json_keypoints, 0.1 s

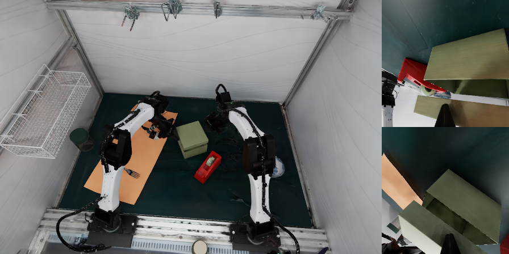R 450 -77 120, 8 54 -84, -58 -66 -48, 0. L 385 64 120, -19 -59 -78, 98 -11 -15, 0. Camera -130 -40 977, 57 4 -82, 7 -100 0
{"right": {"points": [440.0, -142.5, 220.1, 455.4, -70.9, 124.5, 443.7, -84.0, 114.9]}, "left": {"points": [407.2, 134.9, 213.6, 394.5, 62.7, 118.1, 374.9, 64.8, 121.2]}}

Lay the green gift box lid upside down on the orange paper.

{"right": {"points": [433.2, -146.2, 232.1, 450.4, -68.9, 141.4, 441.1, -82.6, 130.2]}, "left": {"points": [402.4, 131.5, 230.6, 403.9, 61.9, 132.4, 383.9, 63.1, 133.2]}}
